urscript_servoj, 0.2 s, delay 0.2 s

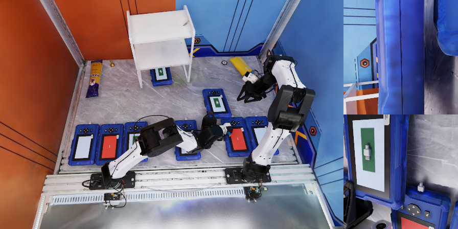R joints -15 111 94 -84 -26 -16, 333 -320 138, -4 45 -89, -3 -89 -45, 41. L joints -72 137 75 39 -50 68, 300 -172 51, 92 -30 -25, -25 2 -97, 28. Camera -179 48 912, 50 -2 -87, -4 -100 0
servoj([-0.2602, 1.9376, 1.6443, -1.4650, -0.4496, -0.2846]) # right
rq_move(148) # right
servoj([-1.2514, 2.3858, 1.3107, 0.6784, -0.8716, 1.1846]) # left
rq_move(182) # left

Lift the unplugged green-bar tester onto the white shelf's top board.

servoj([-1.2458, 2.3951, 1.3103, 0.7508, -0.8810, 1.2378]) # left
rq_move(255) # left
